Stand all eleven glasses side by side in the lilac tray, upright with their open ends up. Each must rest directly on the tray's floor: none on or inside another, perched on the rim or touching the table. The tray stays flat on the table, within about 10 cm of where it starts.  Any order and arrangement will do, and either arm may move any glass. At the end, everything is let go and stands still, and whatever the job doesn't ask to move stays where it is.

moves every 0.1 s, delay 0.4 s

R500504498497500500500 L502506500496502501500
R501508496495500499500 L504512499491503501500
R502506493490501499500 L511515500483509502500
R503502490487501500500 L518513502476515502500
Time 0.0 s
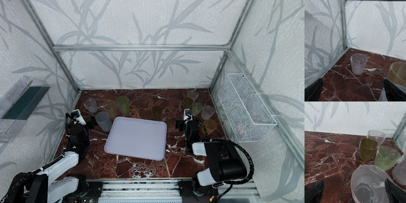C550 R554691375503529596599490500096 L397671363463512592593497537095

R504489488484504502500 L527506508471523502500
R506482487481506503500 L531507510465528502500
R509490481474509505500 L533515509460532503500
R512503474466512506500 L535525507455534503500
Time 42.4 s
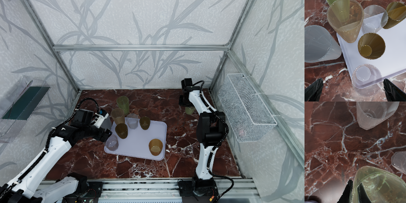C550 R556689396514591539598493481010 L430677345526583550588500453095

R426473456503470502500 L496508517503506498500
R426474454503470502500 L500504512503503498500
R427476452502469502500 L503501508502503498500
R427475452502469502500 L504501505501502498500
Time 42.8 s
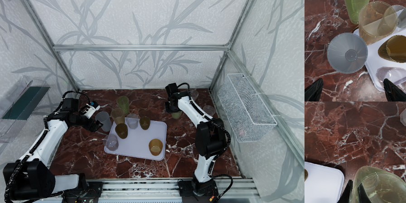C550 R530685383499591541599494515010 L416679358530584546584499446095

R426473455503469503500 L504502504501502497500
R423468459504470504500 L504502504501502497500
R424476466506472506500 L504502504501502497500
R426489471506474506500 L505501504
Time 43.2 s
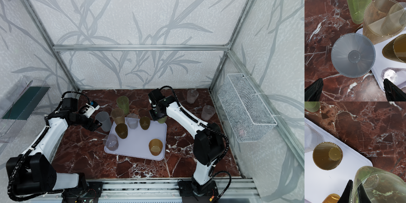C550 R504682368486592538588495547010 L415681360531583546583500444095

R444515480505481505500 L505501504
R455530490505487506500 L504501504
R474540496504493505500 L503501503
R486546497502496503500 L502501501
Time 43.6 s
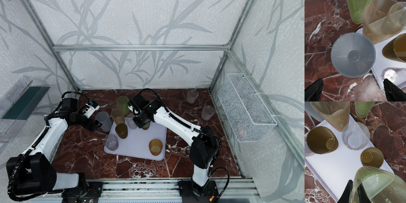C550 R480675354471590534569495572010 L415681360531583546583500444095

R492532498501498502500
R494517498501498502500
R492500500502498503500
R492495500503499503500
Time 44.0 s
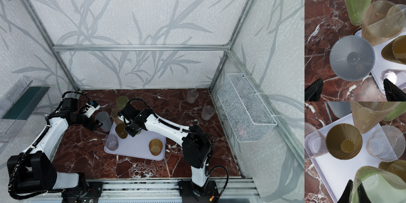C550 R470688348467590529558495581010 L416681361533582546582499443095

R493495499502499503500
R494495499502499503500
R494495499502499503500
R495495499502499502500
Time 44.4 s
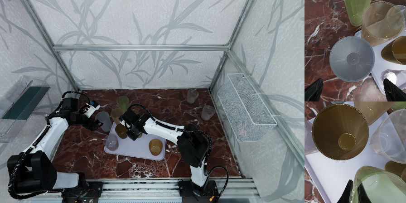C550 R470696348469591528558495581010 L416681361534582546582499443095

R496496499
R497496500
R499496500
R500496500
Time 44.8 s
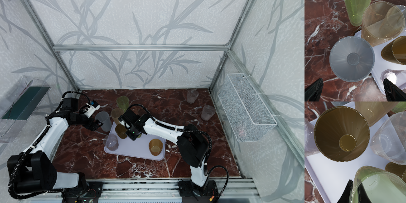C550 R469695348468590528558495582010 L416681361534582546582499443095

R500497500
R500497500
R500497500
R500497500
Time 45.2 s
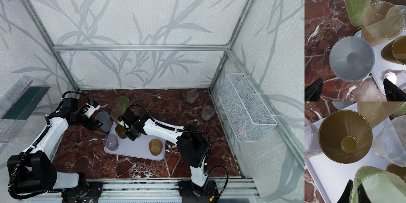C550 R468695347467590529557495582010 L416681361534582546582499443095

R500497500
R500497500
R500497500
R500497500
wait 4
R498508501501500502500 L503504513502498501500
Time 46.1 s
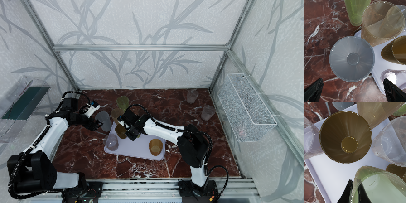C550 R468695347466589529557495582010 L416681361534582546582499443095

R496515503502500503500 L507509526504497501500
R497522502 L511517532503497501500
R498522502500500501500 L514524533501497500500
R498519502 L511523526499497500500
R498518502499500500500 L509519521499497500500
R500517501 L504512513
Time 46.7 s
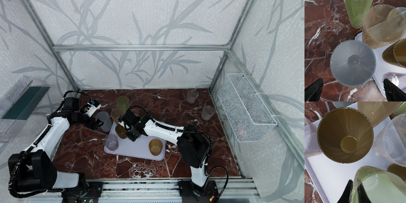C550 R469698347465589529557495582010 L418683365533581548581500442095

R501515500 L501506509500497500500
R501514500 L499503506
R501514500498500498500 L498503505
R500512501 L498503504
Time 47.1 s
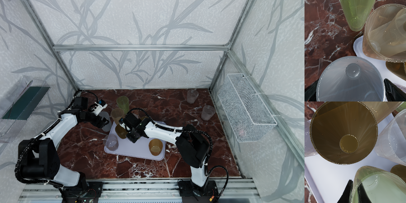C550 R469700347464588530557495582010 L422690370534582545581499442095

R500512501 L498503504
R500512501498500498521 L498503504499498500495
R501509501499501498521 L499503504499498500495
R501505501499501499514 L499502503500499500492
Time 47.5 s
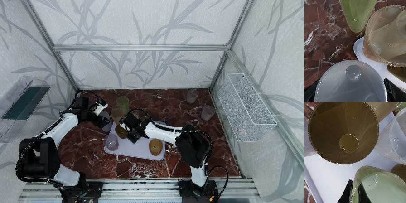C550 R469701347464588530557495582010 L422690371534582546581499442095

L499499503501499500492
L500498503501500500492
L500498501501500500492
L500498501500500500492
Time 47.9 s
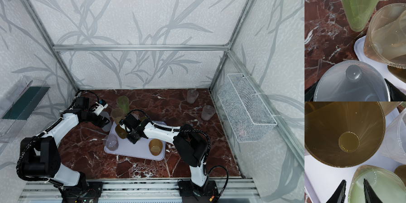C550 R469704347466589529557495582029 L422691371533583545582499443089

L500498501500500500495
L500498501500500500495
R503498498499500498500 L499498497498500500506
R506497495498500497500 L498497492496501500500
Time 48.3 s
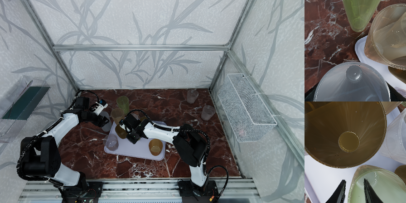C550 R469704347466589529557495582030 L422691371533583546583499444082

R508483494497500496500 L497483488493501500500
R510469493497500495500 L498468485492501500500
R509448500499501498500 L499447486493501500500
R510435505501502501500 L499434485494501500500
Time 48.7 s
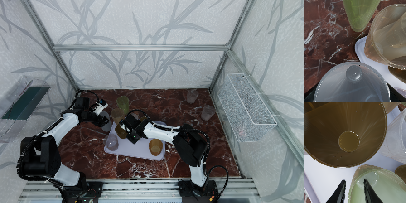C550 R469704346467590528557495582030 L422691371533583545583498444082

R523438519505506504540 L500427482494502500500
R537446532508511507540 L501426479493502499500
R557466543508515506540 L504430478493504499500
R567481548508517505527 L506435478492507499500
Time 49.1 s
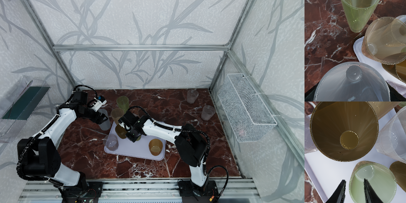C550 R469697347469591527557495582030 L422680371533585542583496444082

R572493548508517504517 L516447477495515499500
R572495549509517504505 L525455475499522499500
R570492549510517505500 L540479464501534498500
R569488550511517506500 L553495457503544498500
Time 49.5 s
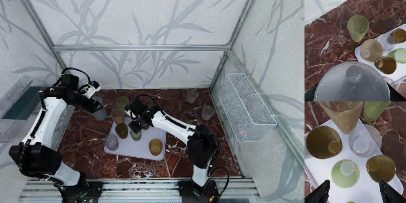C550 R480683358467587536567495574084 L421652371532583545582499443082

R568487550511516506500 L558511447503550498500
R568488549511516505500 L557514440505552497500
R567490548510517505500 L554511435506552496500
R567496548509517504500 L553508435506552495500
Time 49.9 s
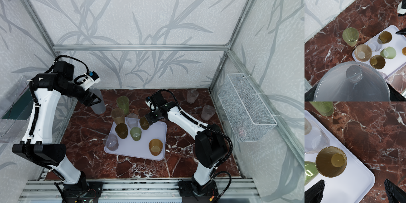C550 R506685375476585547583493555095 L428637368539582541570502429082

R567500550508517504500 L553510441506550495500
R568498552508518504500 L551514445504547495500
R568493554510518504500 L542526458504538495500
R568490555511519505500 L535534470504529495500
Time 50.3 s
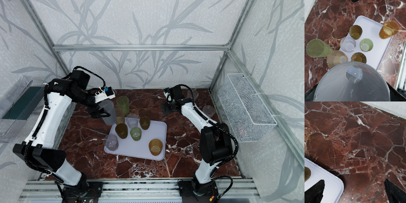C550 R531684391485580558594493535095 L445645353553583517528502404082

R565494553511518504500 L522549482502518495500
R563499550510517504500 L514556491502510495500
R548507539508513503500 L506552492501505496500
R536513530507510502500 L504544491500504496500
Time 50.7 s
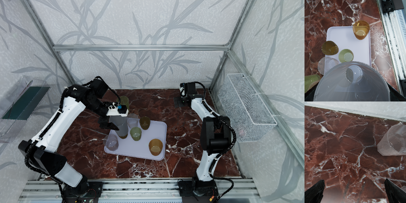C550 R555687406496577563599494513095 L462654339556583494483504402082

R519511516504506501500 L503524491500503496500
R509506510503503501500 L501510489500503496500
R504497507503501500500 L501499490500502496500
R502492507504501500500 L501495490500502496500
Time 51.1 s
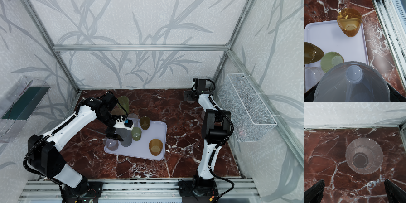C550 R575690420505573568600497495095 L464676335552584484474498403082

R503492506504501500500 L501493490499502496500
R502492506504501500500 L501493489499502496500
R502493505503501500500 L500493489499503497500
R502493505503501500500 L500493488499503497500
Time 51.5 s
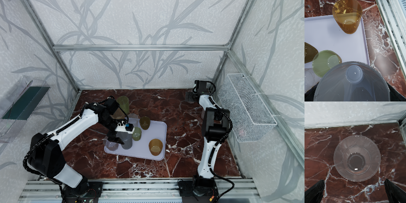C550 R577695421506574567600498492095 L464682335552584484474498403082

R502494504 L501493489498502497500
R502495504 L501496490497502497500
R502497502 L501499493497501498500
R501498501 L500501496
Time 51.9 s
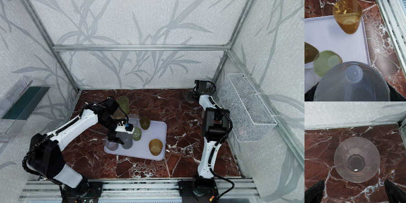C550 R577695422507573568600498492095 L464682335553584485474500404082

hold
hold
hold
hold
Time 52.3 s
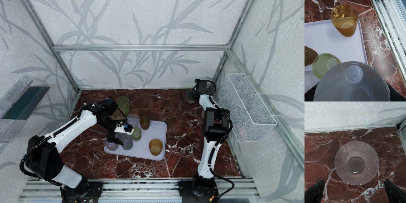C550 R577693423507571570600499492095 L464680333555582483472499404082

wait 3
R502507509 L501510504502500500504
R505514518 L502520508504500499500
R506521526 L501525507503500499500
R505527526 L501524507
R503524522 L501517507502500500500
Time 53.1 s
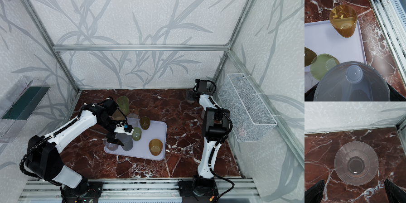C550 R578693423507571570600499492095 L464680332555582482472498404082

R501518517 L501514505
R500510509 L501509505
R499505503 L500509504
R498503499 L500506504
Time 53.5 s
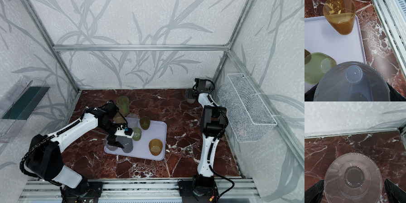C550 R580699432507571570600499491095 L464687331555582482471498404082

R498504498 L501505505
R498505497 L501504504
R498505497 L501504504
R498505498498499500494 L500504503500500501514
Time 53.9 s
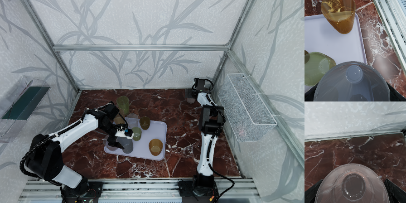C550 R580701436507570571600499491095 L464689331555582482471499404082

R498504499499499500494 L500504503499500501514
R499503499499499500488 L499504502499500501510
R499502500499499500488 L499503501
R499501500500499500488
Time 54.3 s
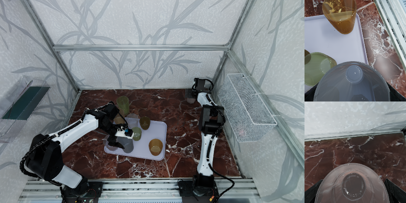C550 R580701435507571570600499491094 L464689332556581483471500404084

R499501500500500500488
R499501500500499500494
R499501500500499500494
R499500497499499500494 L498497498498500502500
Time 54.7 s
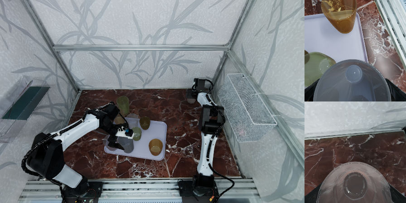C550 R580702435507572570600499491082 L464690332555582482471499404095

R498501495497500500504 L496495494496500502500
R497488494497499500500 L494480491495499503500
R496475492496499500500 L493467489493499504500
R489459490499495500500 L494449497495495504500
